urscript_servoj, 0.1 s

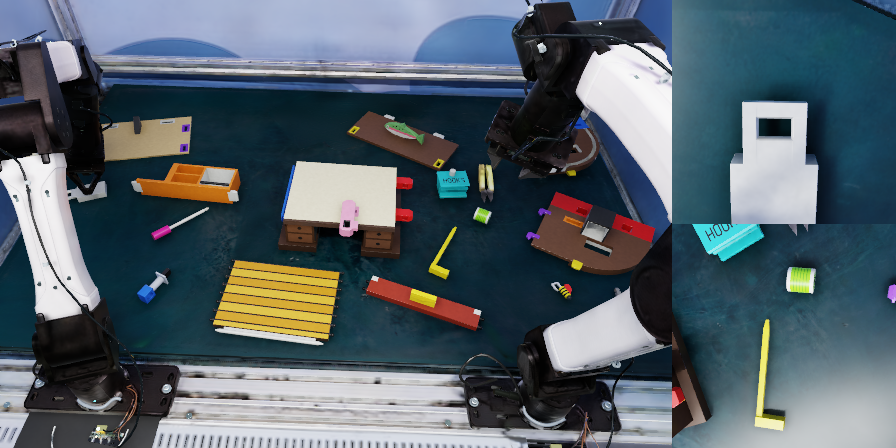R joints 10 72 75 -71 2 34, 262 -264 211, 36 2 -93, -39 -91 -17, 34. L joints 17 128 103 -66 -15 -95, 393 468 40, -10 24 -97, 93 37 0, 55. Camera -296 -34 686, 67 3 -74, 4 -100 0
servoj([0.1826, 1.2525, 1.3056, -1.2321, 0.0377, 0.5992]) # right
rq_move(166) # right
servoj([0.3046, 2.2277, 1.7970, -1.1476, -0.2612, -1.6583]) # left
rq_move(110) # left

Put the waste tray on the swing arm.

rq_move(164) # right
servoj([0.3222, 2.2393, 1.7520, -1.0830, -0.2636, -1.6308]) # left
rq_move(113) # left
